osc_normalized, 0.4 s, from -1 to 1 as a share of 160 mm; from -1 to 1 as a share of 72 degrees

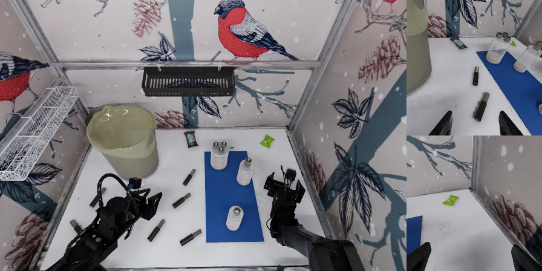R 349 -367 148, 89 -41 -20, -41 -91 4, 95. L 270 150 176, 81 -46 -36, -40 -89 21, 53. Camera -83 -33 894, 67 0 -75, 0 -100 0

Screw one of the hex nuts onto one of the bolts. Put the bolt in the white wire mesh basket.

[0.065, 0.323, 0.414, -0.087, 0.246, 0.195, -1.00, 0.097, -0.219, -0.360, 0.322, 0.202, -0.212, -0.02]
